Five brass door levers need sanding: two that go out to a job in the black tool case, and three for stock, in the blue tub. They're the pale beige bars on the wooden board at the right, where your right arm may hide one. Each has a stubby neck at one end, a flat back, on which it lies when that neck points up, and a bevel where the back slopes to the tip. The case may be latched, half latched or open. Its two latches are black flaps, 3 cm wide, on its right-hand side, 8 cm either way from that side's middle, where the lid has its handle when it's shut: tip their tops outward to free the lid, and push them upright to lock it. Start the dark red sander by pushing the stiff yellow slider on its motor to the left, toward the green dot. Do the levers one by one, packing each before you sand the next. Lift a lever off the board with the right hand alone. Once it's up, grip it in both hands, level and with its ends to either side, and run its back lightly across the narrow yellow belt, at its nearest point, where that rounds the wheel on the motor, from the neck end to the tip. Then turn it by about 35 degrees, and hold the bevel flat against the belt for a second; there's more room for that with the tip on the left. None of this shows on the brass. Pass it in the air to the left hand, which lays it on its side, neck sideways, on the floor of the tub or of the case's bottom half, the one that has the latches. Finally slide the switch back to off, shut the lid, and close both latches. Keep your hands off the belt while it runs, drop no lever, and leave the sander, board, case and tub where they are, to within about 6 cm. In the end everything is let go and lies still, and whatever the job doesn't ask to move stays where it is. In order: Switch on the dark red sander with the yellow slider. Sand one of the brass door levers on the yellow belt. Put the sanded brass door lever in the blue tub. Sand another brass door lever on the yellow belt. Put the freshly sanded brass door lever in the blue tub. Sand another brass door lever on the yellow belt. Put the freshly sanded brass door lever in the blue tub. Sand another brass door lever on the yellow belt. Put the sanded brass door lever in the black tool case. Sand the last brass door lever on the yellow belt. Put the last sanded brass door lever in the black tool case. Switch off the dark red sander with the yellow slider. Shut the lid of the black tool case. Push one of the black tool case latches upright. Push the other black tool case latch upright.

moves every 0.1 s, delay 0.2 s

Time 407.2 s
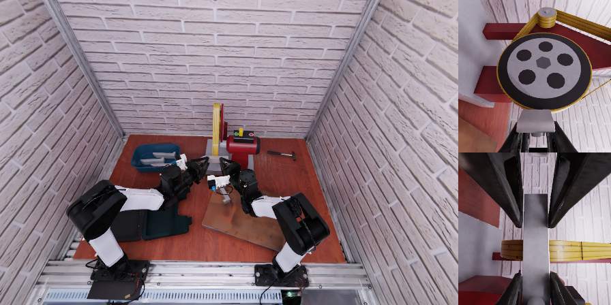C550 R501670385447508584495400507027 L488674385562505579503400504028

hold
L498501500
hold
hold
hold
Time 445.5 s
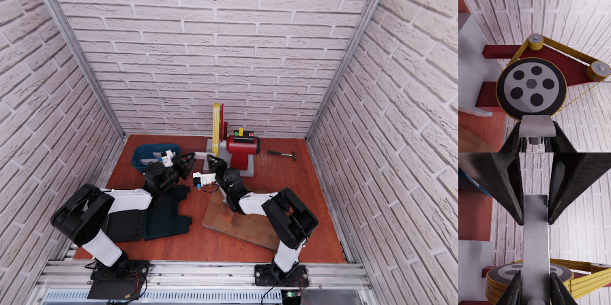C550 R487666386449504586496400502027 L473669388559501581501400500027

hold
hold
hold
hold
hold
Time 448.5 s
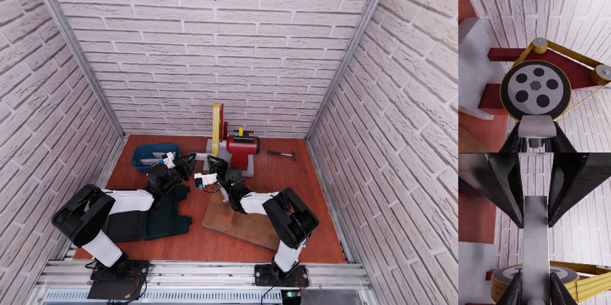C550 R487667386445506583497400505027 L474671388554503584501400503027

hold
hold
hold
hold
hold
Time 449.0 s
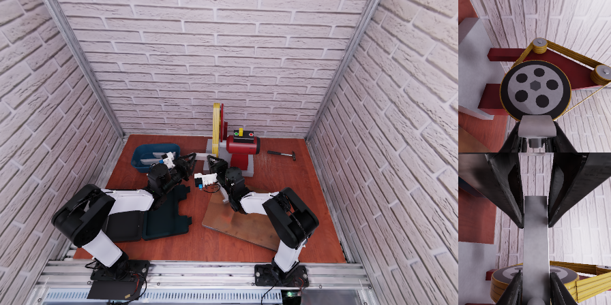C550 R487667386445506583497400505027 L474671388554503584501400503027

hold
hold
hold
hold
hold
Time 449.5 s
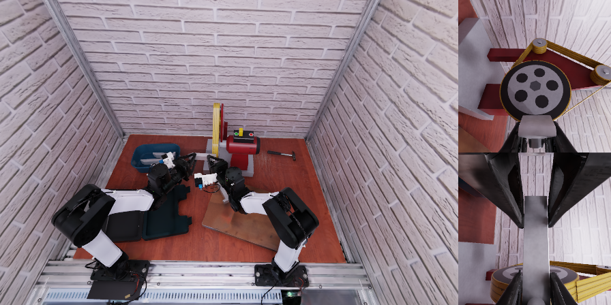C550 R487667386445506583497400505027 L474671388554503584501400503027

hold
hold
hold
hold
hold
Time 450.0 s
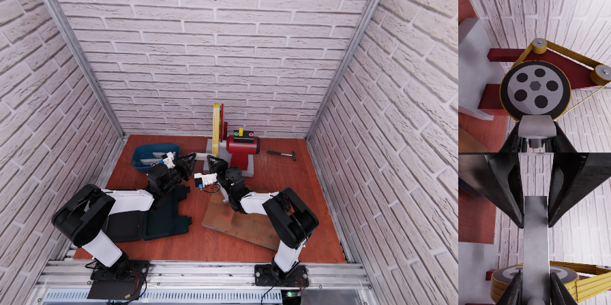C550 R487667386445506583497400505027 L474671388554503584501400503027

hold
hold
hold
hold
hold
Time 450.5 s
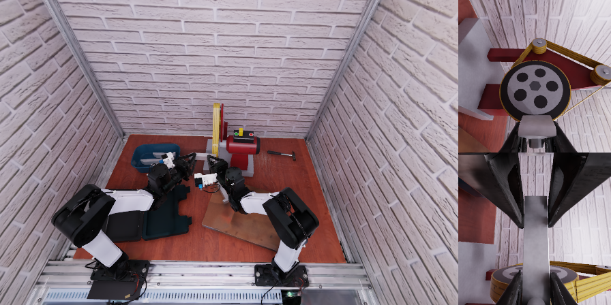C550 R487667386445506583497400505027 L474671388554503584501400503027

R503497498502500501490 L502497498502500501500
R506494497504499501490 L504493497504499501500
R509493497504499501490 L507492498503499501500
R512494498503499501490 L510493499
R513497500 L512496500
R514501501 L512500501
R514505500 L513504501
R515506500 L514505501
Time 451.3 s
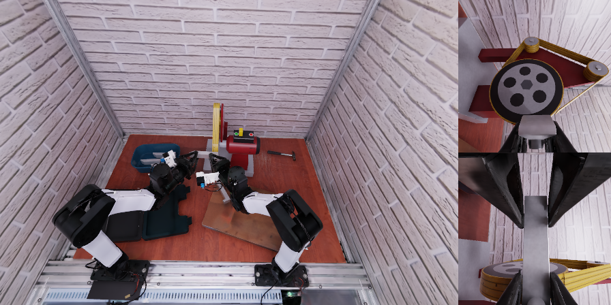C550 R490664385445503584497400501027 L476667388553499585501400498027

R516504500 L514504501
R516503500 L514502501
R515502500 L514501501
R515501500 L514500502
R515501500 L514500502
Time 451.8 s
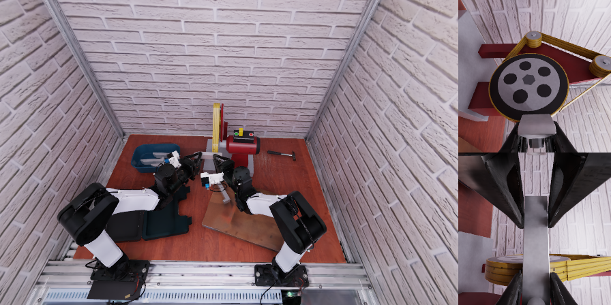C550 R494665385445504583497400503027 L481668388553501585503400499027

R516500500 L514499502
R516499500 L513498503
R515498500 L513497503
R515498500503500501490 L513497504
R515498500503500501490 L513497504
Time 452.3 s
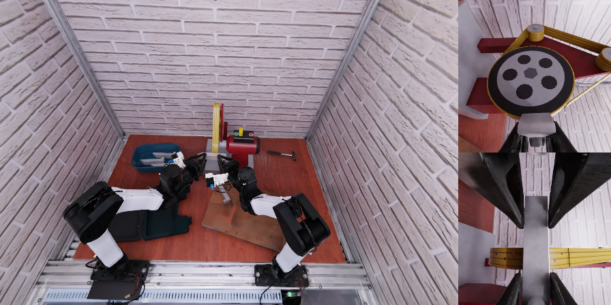C550 R499666385445505583497400504027 L486669387554502584504400500028

R500500500500500500490 L500500500500500500500
R500500500 L500500500
R497499501 L497500500
R498499501 L497500500
R497499501 L497500500
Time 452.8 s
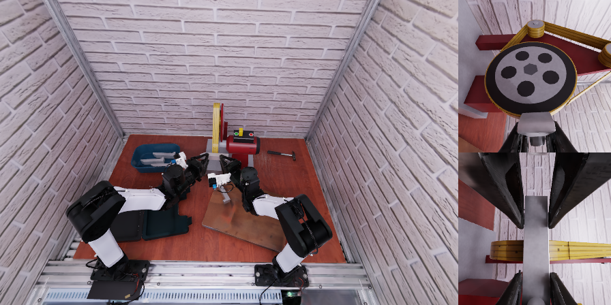C550 R501666385445505583497400504027 L488669387554502584504400500028

R497500501 L497500500
R497500501 L497500500
R498499501 L497500500
R498499501 L497500500
R498499500 L498500500
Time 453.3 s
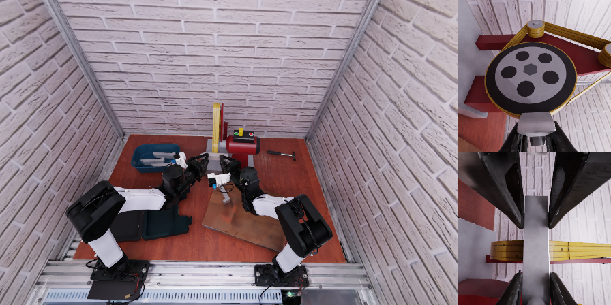C550 R500666385445506583497400505027 L487669387554502584504400500028

hold
hold
hold
hold
hold
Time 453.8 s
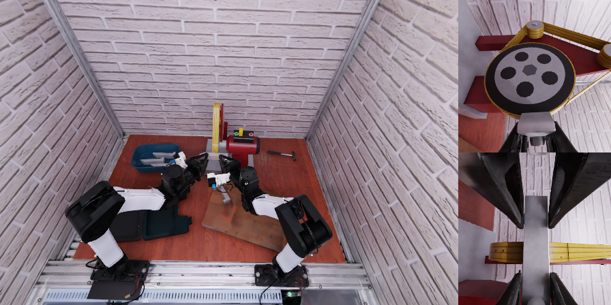C550 R500666385445506583497400504027 L487669387554502584504400500028

hold
hold
hold
hold
hold
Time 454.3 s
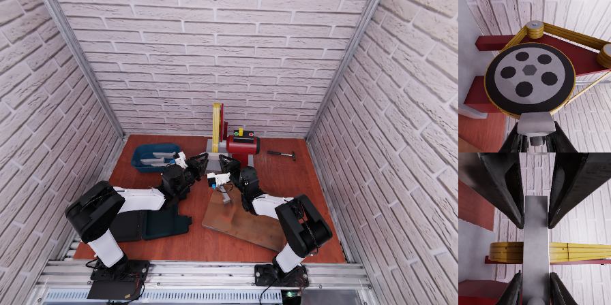C550 R500665385445506583497400504027 L487669387554502584504400500028

hold
hold
hold
hold
hold
